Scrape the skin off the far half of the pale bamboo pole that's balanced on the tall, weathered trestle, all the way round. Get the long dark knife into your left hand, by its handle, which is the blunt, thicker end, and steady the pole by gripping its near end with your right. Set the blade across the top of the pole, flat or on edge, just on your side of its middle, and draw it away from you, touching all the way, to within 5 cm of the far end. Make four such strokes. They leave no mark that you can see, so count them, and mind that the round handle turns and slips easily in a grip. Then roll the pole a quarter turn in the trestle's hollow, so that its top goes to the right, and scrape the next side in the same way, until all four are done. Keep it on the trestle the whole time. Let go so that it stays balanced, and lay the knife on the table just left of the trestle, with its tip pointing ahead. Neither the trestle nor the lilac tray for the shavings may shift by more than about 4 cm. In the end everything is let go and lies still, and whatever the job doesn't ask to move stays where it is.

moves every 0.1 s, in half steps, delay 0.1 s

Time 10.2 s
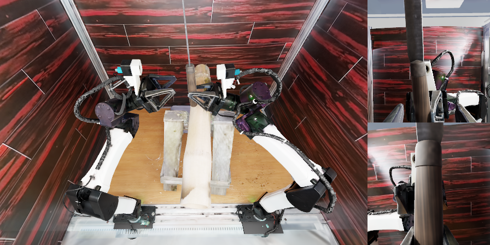C551 R503577346405469509507506600024 L494570344590457502504504400054

R516466482508502507490 L499494504
R514472484507500504490 L499494504
R512478483505500504490 L499496504
R508488488
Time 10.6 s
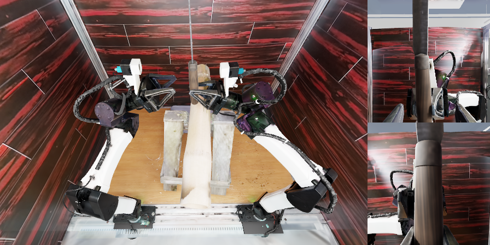C551 R504573345407465509508502600024 L494569344590457502504504400054

R503498497
R496506505
R492512510
R492512510
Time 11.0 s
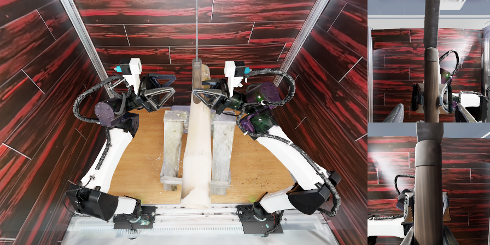C551 R506570342407463508508500600024 L494569344590456503505503400054

R492512510
R493512508
R493512508
R495510509
R495510509
R495508509
R496508507
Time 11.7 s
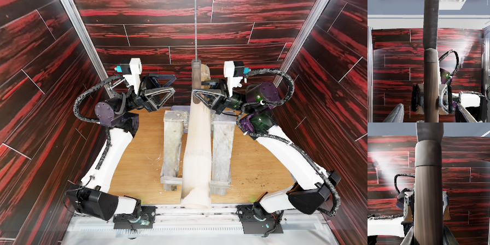C551 R506571343407464508508501600024 L494569344590456503505503400054

R497504503
hold
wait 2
L515494501
L527488501
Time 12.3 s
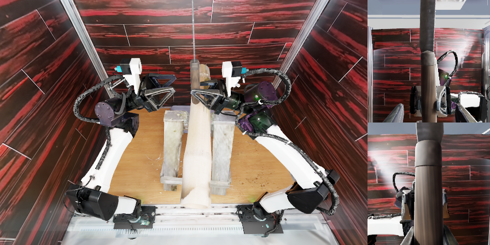C551 R505572344407465509508502600024 L494569344590456503504503400054

L546480502501500498500
L554476507501496496500
L557476513501494496500
L556478516501492496500
